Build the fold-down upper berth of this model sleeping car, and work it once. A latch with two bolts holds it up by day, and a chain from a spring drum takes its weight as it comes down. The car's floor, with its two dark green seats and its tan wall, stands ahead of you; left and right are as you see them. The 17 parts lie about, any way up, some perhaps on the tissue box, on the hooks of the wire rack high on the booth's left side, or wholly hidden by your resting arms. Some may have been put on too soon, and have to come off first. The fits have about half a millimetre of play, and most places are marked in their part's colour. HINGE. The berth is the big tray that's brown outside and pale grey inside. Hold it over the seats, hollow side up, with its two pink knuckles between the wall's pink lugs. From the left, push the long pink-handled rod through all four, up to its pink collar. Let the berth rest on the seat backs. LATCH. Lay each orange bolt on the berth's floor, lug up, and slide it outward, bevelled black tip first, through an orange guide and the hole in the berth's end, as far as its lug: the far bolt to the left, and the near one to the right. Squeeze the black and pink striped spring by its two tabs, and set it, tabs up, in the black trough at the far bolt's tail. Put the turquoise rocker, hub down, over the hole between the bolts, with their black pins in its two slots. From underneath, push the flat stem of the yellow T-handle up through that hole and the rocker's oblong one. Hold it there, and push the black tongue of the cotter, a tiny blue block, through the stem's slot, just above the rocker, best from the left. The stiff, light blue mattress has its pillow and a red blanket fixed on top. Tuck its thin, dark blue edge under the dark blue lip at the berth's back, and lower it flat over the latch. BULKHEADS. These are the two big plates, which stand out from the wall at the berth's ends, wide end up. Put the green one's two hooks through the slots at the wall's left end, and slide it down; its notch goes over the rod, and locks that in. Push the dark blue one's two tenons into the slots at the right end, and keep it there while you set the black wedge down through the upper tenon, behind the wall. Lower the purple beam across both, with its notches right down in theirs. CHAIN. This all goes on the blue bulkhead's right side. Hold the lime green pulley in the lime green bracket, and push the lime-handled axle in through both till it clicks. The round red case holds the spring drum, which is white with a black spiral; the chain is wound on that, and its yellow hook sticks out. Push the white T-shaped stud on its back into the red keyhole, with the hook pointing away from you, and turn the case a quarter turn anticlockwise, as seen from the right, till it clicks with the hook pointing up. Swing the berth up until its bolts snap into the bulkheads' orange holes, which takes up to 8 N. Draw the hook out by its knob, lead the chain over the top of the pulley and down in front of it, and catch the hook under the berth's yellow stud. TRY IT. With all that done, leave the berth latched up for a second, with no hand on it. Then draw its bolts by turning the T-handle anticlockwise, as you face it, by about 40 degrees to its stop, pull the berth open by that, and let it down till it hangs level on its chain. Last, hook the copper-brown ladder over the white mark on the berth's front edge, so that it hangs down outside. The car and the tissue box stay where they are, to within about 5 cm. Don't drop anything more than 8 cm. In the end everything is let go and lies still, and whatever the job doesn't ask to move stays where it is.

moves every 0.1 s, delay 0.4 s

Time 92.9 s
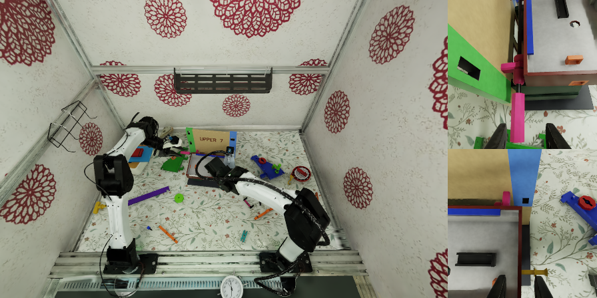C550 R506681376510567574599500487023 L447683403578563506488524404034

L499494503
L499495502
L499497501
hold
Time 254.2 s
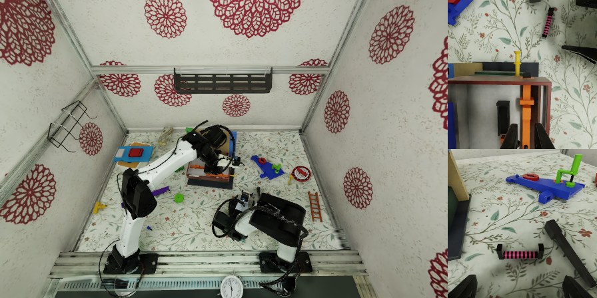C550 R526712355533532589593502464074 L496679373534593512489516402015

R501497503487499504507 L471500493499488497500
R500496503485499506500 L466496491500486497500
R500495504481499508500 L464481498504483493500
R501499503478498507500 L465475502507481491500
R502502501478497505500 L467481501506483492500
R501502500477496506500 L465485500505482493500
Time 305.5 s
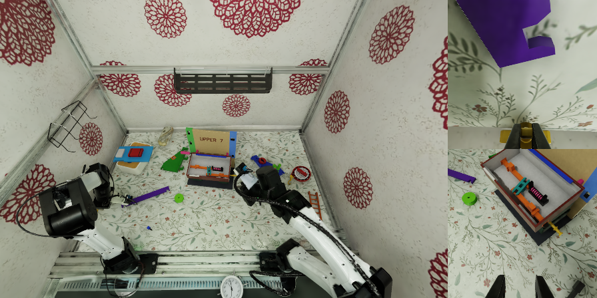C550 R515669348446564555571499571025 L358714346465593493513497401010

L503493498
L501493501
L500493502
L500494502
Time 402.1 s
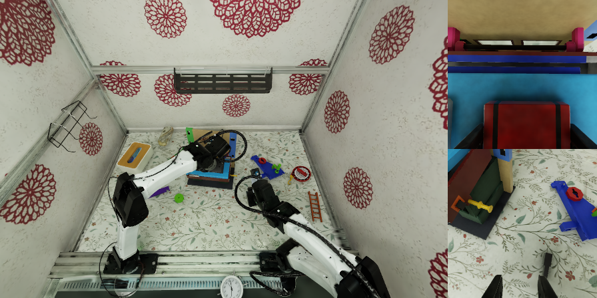C550 R532688357484563576597494524029 L486679380504587550599501490070

L495506500499501502490
L491508499499500504490
L489508499499500505490
L489508498499500506490
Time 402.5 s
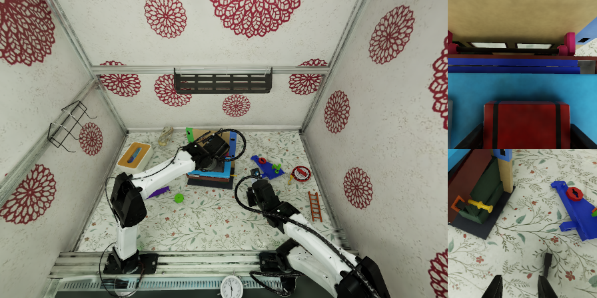C550 R532688357484563576597494524029 L488678381510586550599495489070

L489507498499500506490
L489507498499499506490
L489507499499499506490
L489506498499499506490
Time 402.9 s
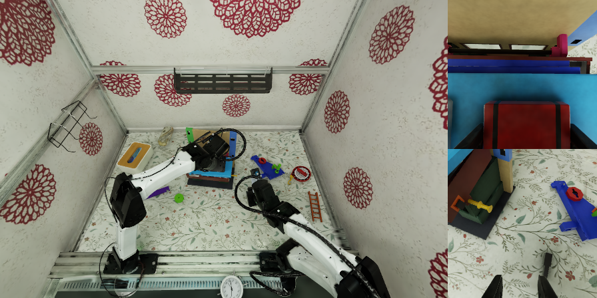C550 R532688357484563576597494524029 L489678381512586550599493488070

L490506498499499505490
L492505498498499504490
L494503497498499503490
L495502497498499503490
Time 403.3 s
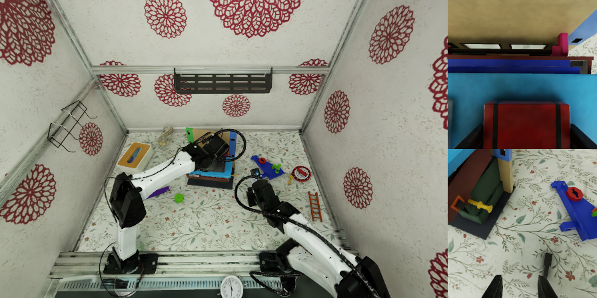C550 R532688357484563576597494524029 L489679381512586550599494487070

L496503497498499502490
L497503497
L497503498
L498502498
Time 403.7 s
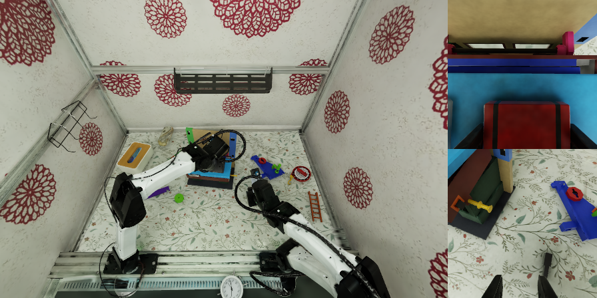C550 R532688357484563576597494524029 L487679381510586551599496487070

L499502498
L499502499
L500503500
L500502500
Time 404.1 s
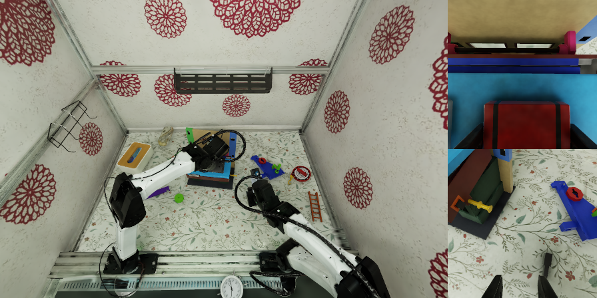C550 R532688357484563576597494524029 L487679381509586551599497488070

L500502500
L500502500
L500502500
L501502500
L501502500
L500502500
L500502499499501499490
L499502498498501498490
L498502497497501497490
L497502495496501496490
L496502495496501496490
L496502495497501497490
L497501496498501498490
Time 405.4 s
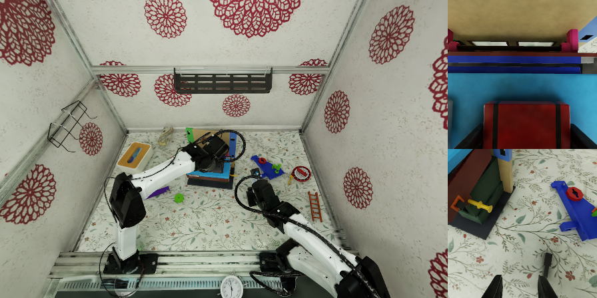C550 R532688357484563576597494524029 L487679380508586550599497488070

L497501497
L497500498
L499496501501501497490
L499494502502501497490
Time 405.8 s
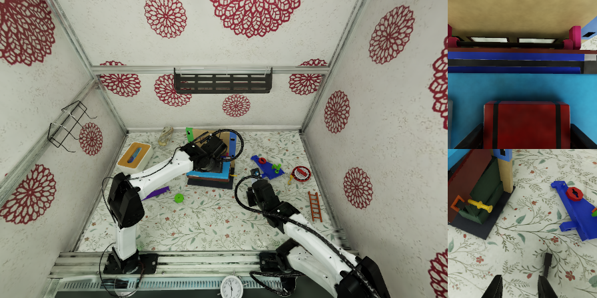C550 R532688357484563576597494524029 L486680380510587548599495488070

L499493503502501497490
L500493503502501497490
L500493503502501497490
L500493503502500497490
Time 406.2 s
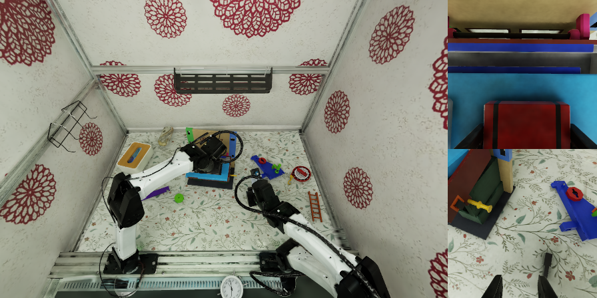C550 R532688357484563576597494524029 L485681378509589545599496488070

L500493503502500497490
L500493504502500498490
L500494504
L500495503
L500495503
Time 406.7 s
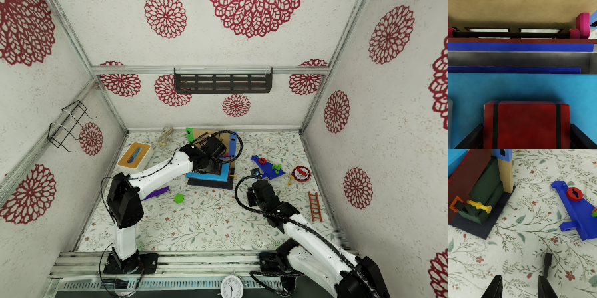C550 R532688357484563576597494524029 L485681378510589545599495487070

L500496503
L500497502
L500498502
L500498502
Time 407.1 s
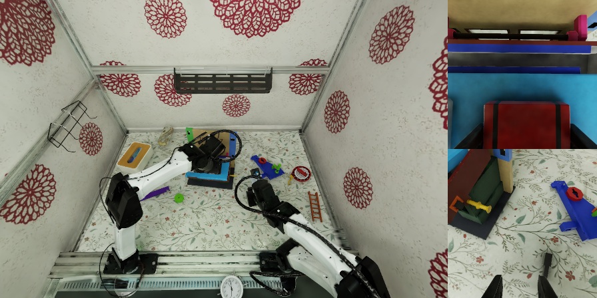C550 R532688357484563576597494524029 L485681378512589545599494487070

L500498502
L500498502
L500498502
L501499501
L500499501
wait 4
L501500501501500501490
L501501501501500502490
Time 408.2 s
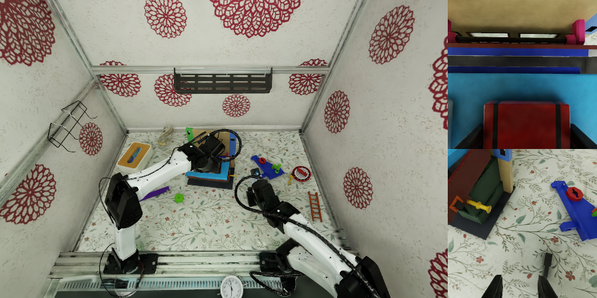C550 R532688357484563576597494524030 L485680379512588546599493487070

L501501501501500503490
L501503500501500503490
L500506498500500504490
L501510497499500505490
L501510497499500505490
L501511498499500505490
L503513498498501503490
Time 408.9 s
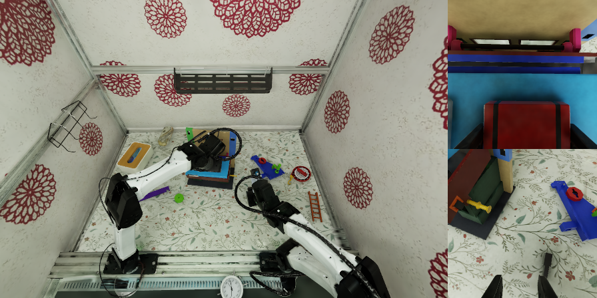C550 R532688357484563576597494524030 L485678380511587548599494488070

L506513498498501502490
L507514498497502501490
L508514497497502500490
L509514497496502500490
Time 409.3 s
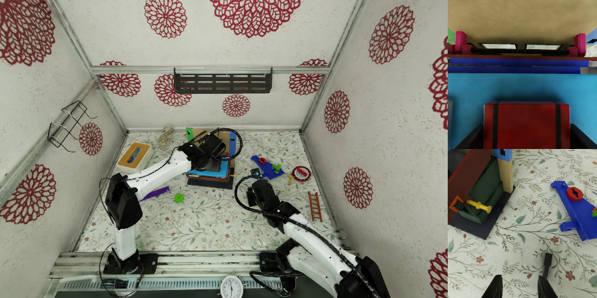C550 R532688357484563576597494524030 L483677381507586551599498489070

L510514496496503500490
L510515496496503499490
L510515496496503500490
L509515496496502499490
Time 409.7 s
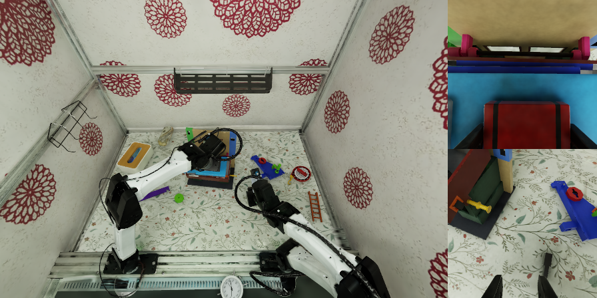C550 R532688357484563576597494524030 L482677382506585553600500490070

L507513496496502499490
L505511495496502500490
L503510494496502500490
L503510495496501501490
L503510495496501501490
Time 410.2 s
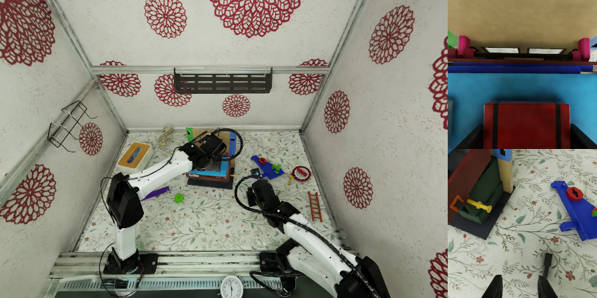C550 R532688357484563576597494524030 L483678382506585553599499490070

L502509495496501501490
L501509494496501501490
L500509494496501501490
L500509494496501501490
L499505495497501502490
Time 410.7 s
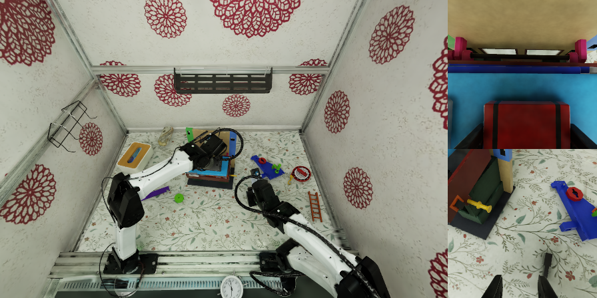C550 R532688357484563576597494524030 L484678383506585553599499490070

L498500495497501503490
L497496495497501504490
L496493495497501505490
L495493491497500507490
L494494488496500508490
L493494489497500507490
L491497491498499507490
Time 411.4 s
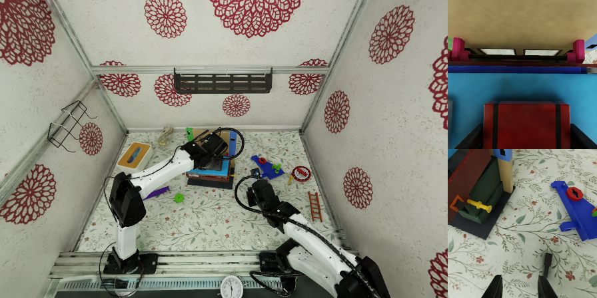C550 R532688357484563576597494524030 L485678383506585552599499489070

L490496496500498506490
L490497497501498505490
L491498498501498505490
L491499499501498504490
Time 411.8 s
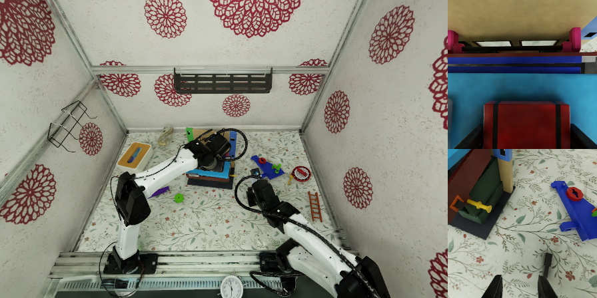C550 R532688357484563576597494524030 L486678380504588548599503487070

L490500499501498505490
L491502499501498505490
L490503499501498505490
L490503499501498505490
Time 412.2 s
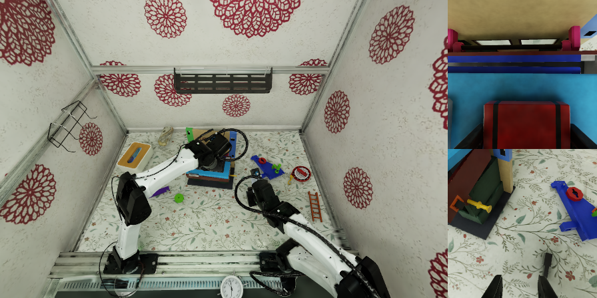C550 R532688357484563576597494524030 L486678380503588547599503487070

L490503499501498505490
L490503499501498505490
L490503499501498505490
L490503499501498505490
L490503499500498505490
L490503499500499504490
L490503499500499504490
L491503499500499504490
L491503500500499504490
L490503500499499504490
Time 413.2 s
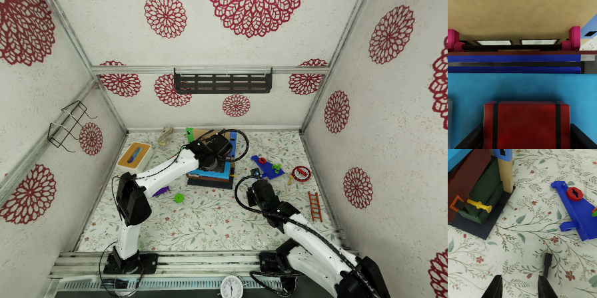C550 R532688357484563576597494524030 L486678380502588548599504488070

L491503499499499504490
L491503499499499504490
L491503500500499504490
L491503500500499503490
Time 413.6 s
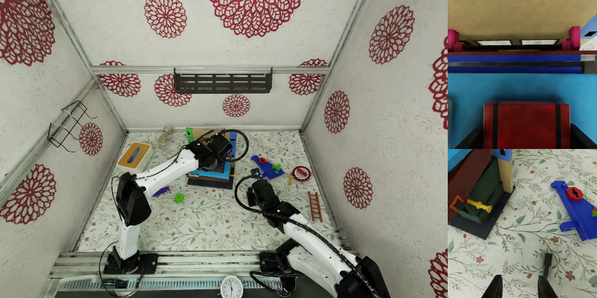C550 R532688357484563576597494524030 L486678380502587549599504488070

L492503500500499503490
L492503499499499503490
L493502499499499503490
L493502499499499503490
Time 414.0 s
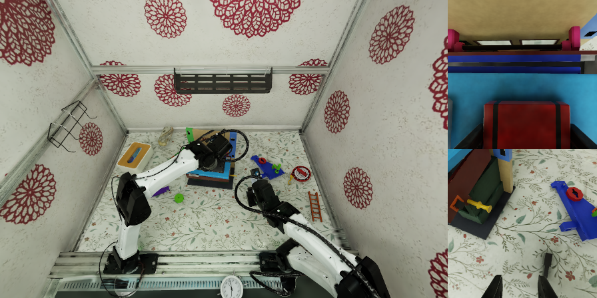C550 R532688357484563576597494524030 L486678380502587549599504488070

L493503498499499503490
L493502499499499503490
L493503499499499503490
L493503498499499503490
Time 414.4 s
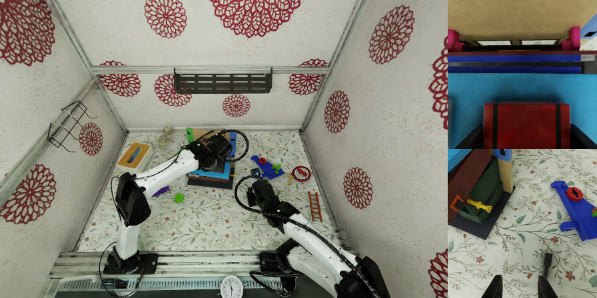C550 R532688357484563576597494524030 L486678380502587549599504488070

L493502498499499503490
L493502498499499503490
L494502498499499503490
L494498497499499503490
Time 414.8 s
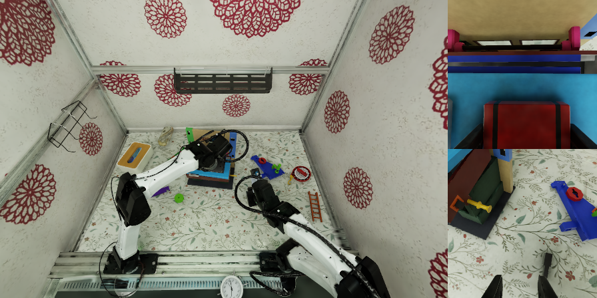C550 R532688357484563576597494524030 L486678380502587549599504488070

L494494497499499503490
L494490496498499503490
L494487496498500503490
L498485500
L502479505505500494490
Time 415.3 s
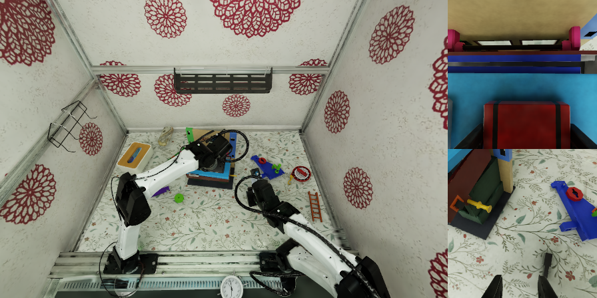C550 R532688357484563576597494524030 L486678380502587549599504488070

L504480506505500494490
L504480506505500494490
L504480506505500494490
L504480506505500494490
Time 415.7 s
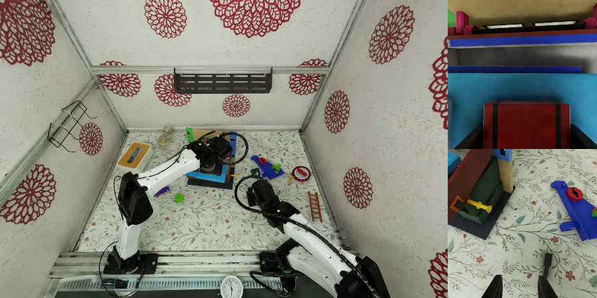C550 R532688357484563576597494524030 L482680377494590543599512488070

L504480506505500494490
L504480506505500494490
L504480506505501494490
L505481505505500494490
L506484505505500494490
L508488504504501495490
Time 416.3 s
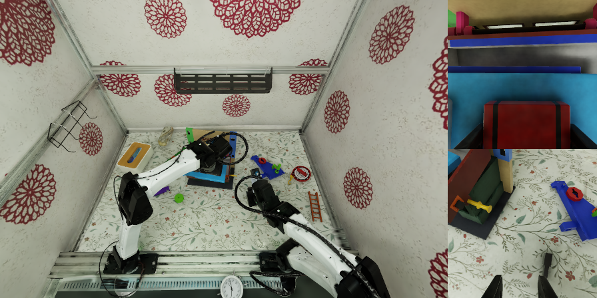C550 R532688357484563576597494524030 L482680377494590544599512488070

L508493504503501496490
L507497503502500497490
L505500502
L503501500
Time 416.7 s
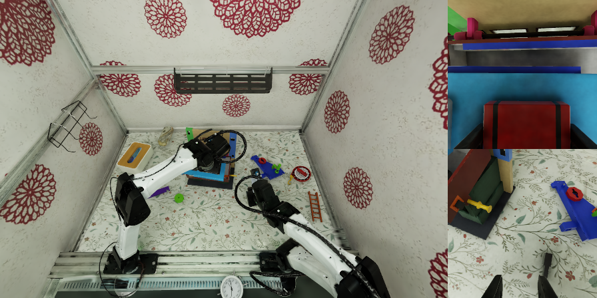C550 R532688357484563576597494524030 L481676377496589545599511489070

L502501499
L501502499
L501502498
L500502499
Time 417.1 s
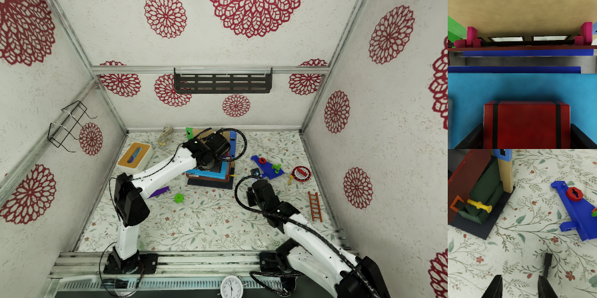C550 R532688357484563576597494524030 L483675378498588548599508489070

L500502499
L500502499
L500502499
hold
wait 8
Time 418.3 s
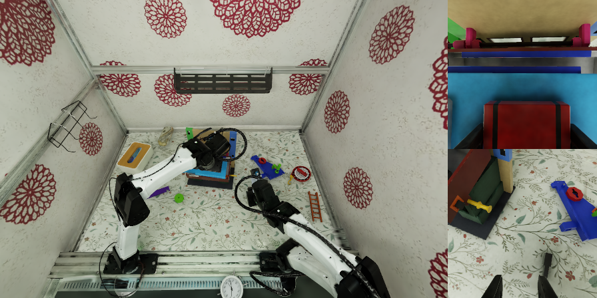C550 R532688357484563576597494524030 L483675378499588548599508489070

hold
hold
hold
hold
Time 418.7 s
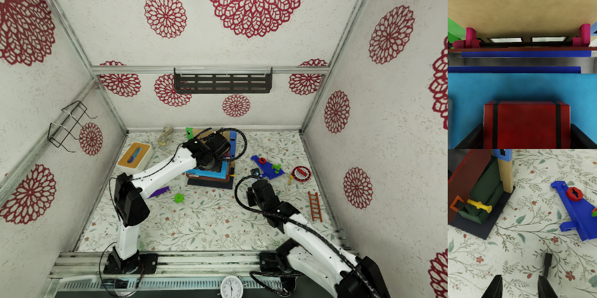C550 R532688357484563576597494524030 L483675378499588548599508489070

hold
hold
hold
hold
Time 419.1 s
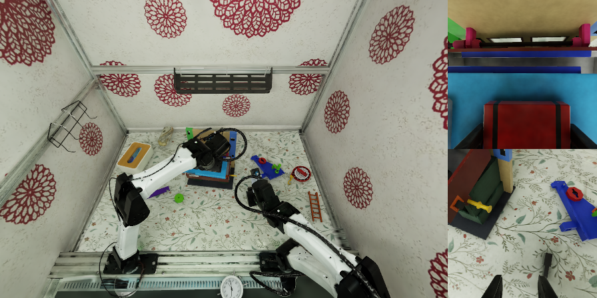C550 R532688357484563576597494524030 L483675378499588548599508489070

hold
hold
hold
hold
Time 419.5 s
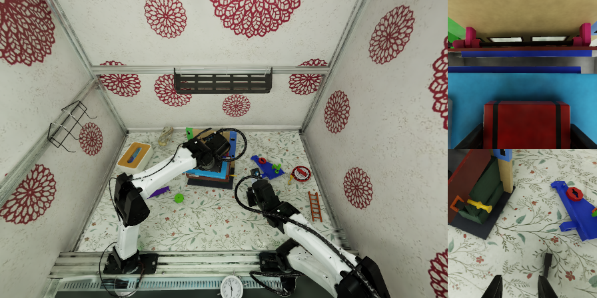C550 R532688357484563576597494524030 L483675378499588548599508489070

hold
hold
hold
hold
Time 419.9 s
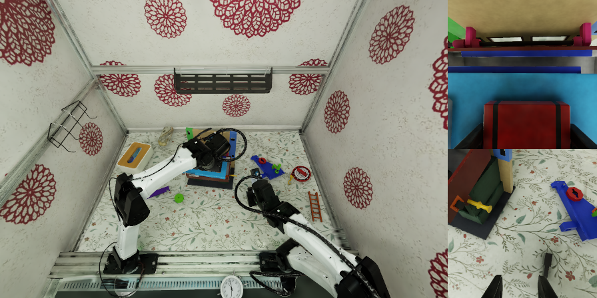C550 R532688357484563576597494524030 L483675378499588548599508489070

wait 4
L501502500
L501503500
L501505500
L502506501
L503505502
L504504503
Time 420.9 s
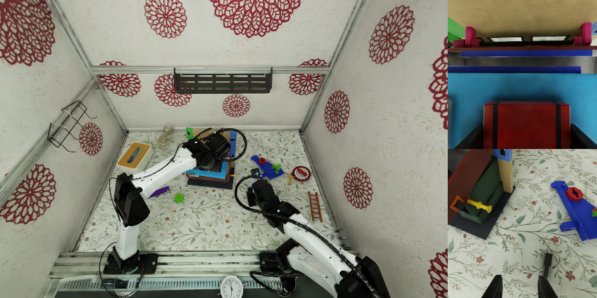C550 R532688357484563576597494524030 L483675378498588547599508489070

L504505503
L504506503
L504506503
L504506503
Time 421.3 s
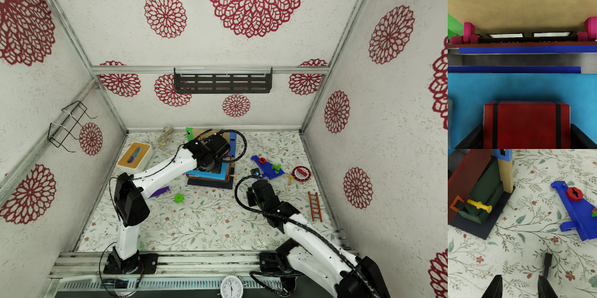C550 R532688357484563576597494524030 L482677378498588547599509489070

L504505503
L504504503
L504502503
L503502502
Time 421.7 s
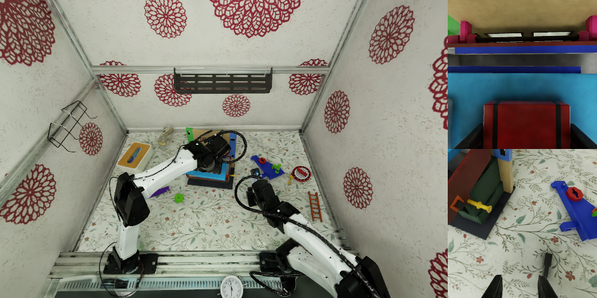C550 R532688357484563576597494524030 L483678378498588547599508489070

L503502502
L503502502
L503502502
L502502501
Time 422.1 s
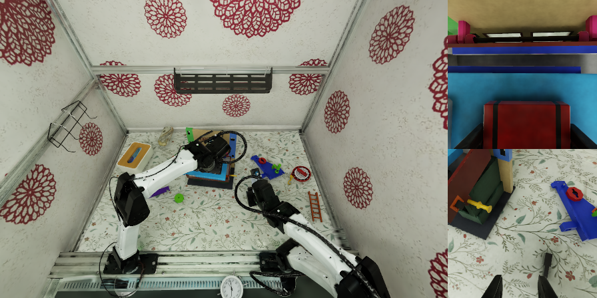C550 R532688357484563576597494524030 L483679378498588547599508489070

L502502501
L501502501
hold
hold
hold
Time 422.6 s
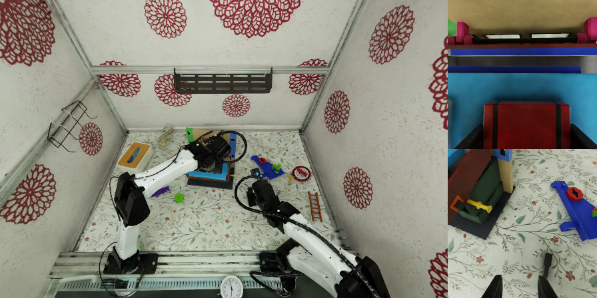C550 R532688357484563576597494524030 L483679379498588547599508489070

hold
L501499500
L502499500
L503499500500501500490
L504499500
L504498500
L505497501500501498490
L505497501
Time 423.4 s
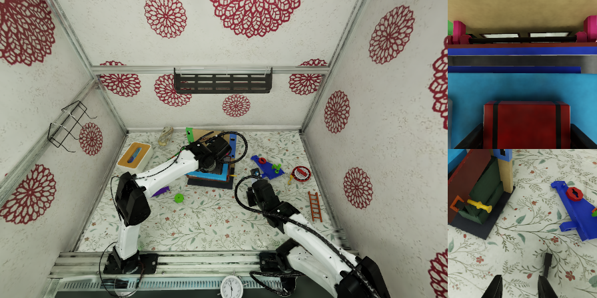C550 R532688357484563576597494524030 L484680379498588547599508489070

L505497501
L505497501
L504496501
L504496501
